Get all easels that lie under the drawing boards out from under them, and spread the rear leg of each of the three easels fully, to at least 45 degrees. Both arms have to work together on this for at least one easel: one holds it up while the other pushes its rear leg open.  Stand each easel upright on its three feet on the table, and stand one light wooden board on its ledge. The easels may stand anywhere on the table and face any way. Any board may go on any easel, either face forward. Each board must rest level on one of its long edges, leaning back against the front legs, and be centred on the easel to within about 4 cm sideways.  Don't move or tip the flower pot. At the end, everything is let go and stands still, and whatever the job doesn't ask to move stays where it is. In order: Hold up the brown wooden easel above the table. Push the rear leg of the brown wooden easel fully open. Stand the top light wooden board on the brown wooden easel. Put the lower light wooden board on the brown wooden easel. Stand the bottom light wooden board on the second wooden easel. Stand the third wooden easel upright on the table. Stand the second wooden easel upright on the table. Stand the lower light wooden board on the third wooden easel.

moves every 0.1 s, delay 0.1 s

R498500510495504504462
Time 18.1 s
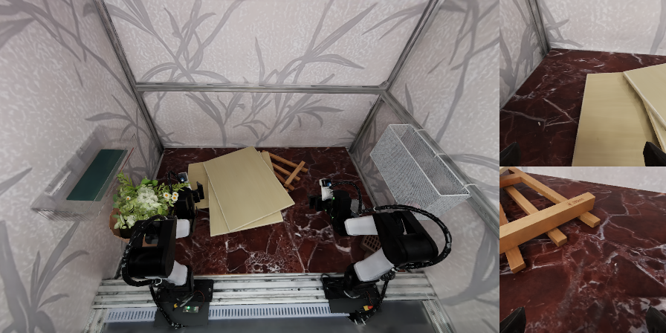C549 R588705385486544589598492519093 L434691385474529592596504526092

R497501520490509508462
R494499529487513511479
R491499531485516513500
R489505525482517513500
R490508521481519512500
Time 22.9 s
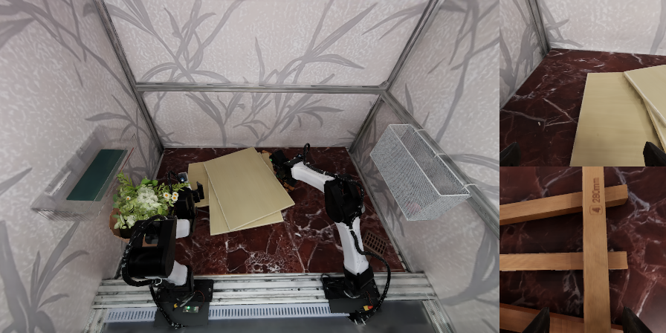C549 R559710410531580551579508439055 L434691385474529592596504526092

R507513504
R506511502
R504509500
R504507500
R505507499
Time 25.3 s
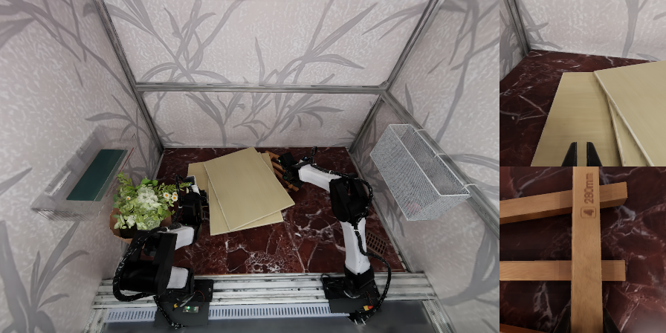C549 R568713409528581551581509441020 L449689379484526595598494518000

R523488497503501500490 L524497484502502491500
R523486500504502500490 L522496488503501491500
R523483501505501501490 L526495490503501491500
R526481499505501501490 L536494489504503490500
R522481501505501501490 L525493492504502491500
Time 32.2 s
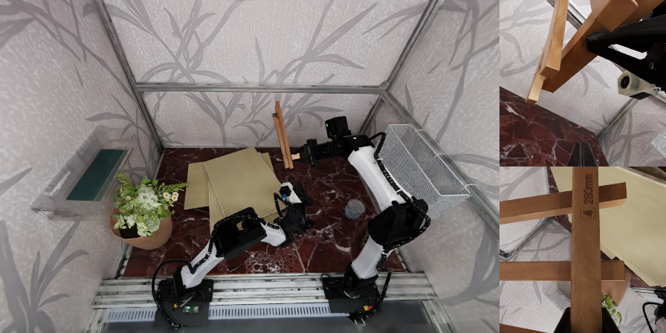C549 R546647387425559530519563425020 L555667373513480597574437476000

R512523511498504494490 L491489489501498496500
R509522509498503494490 L492486487502499495500
R506517508499502495490 L492483487502499494500
R503512506499501497490 L491481487503499493500
R502506503 L491479488503499492500
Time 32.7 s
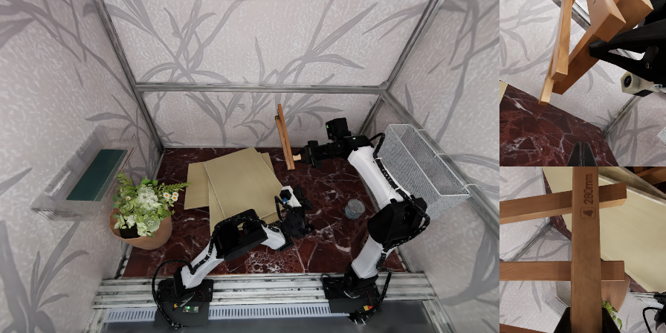C549 R549652389428563530519560422020 L554670370513482597576439478000

R501501501 L491477491503499492500
L491477494503499492500
L491477496503499492500
R499498500 L491477497503499492500
L491478497503499492500
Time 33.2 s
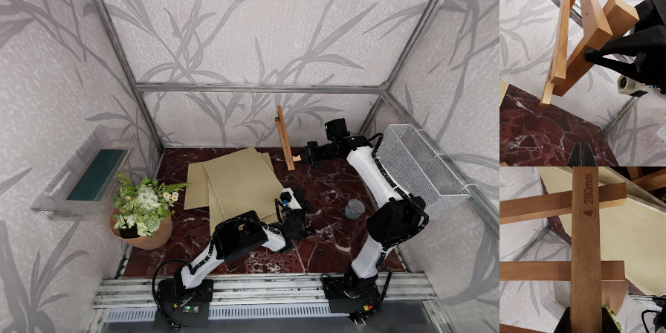C549 R549653389429563530520560422020 L554670369513481597576439478000

L491478497503499492500
L493480497502499493500
L495485497502500495500
L498493498
hold
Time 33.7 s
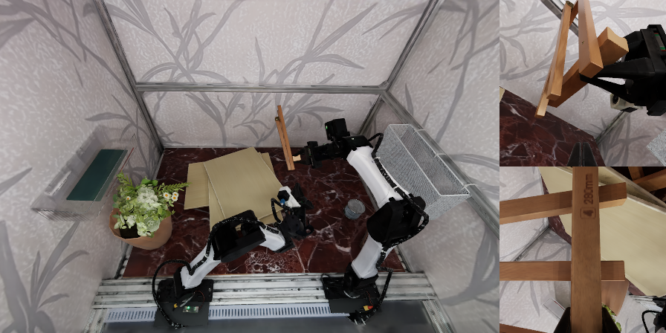C549 R549653390429563531520560423020 L552663368510477597571434477000

L502504500
L502504500
L502504500
L502503500
L502503500
L502503501
L502503501
L502503501
L501502501
L501502500
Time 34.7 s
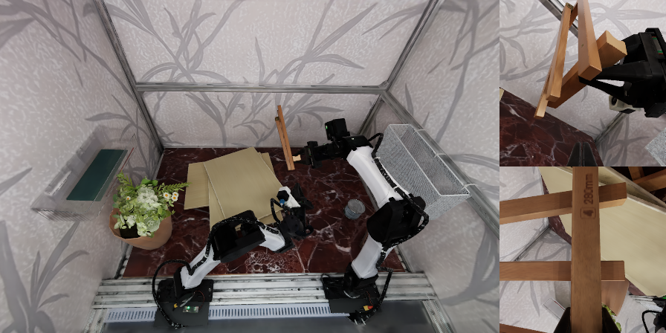C549 R549653390429563531520560423020 L552664368511478597572434477000

L501502500
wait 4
L503502514
L505502528499500499500
L508501539
L507501548498500497500
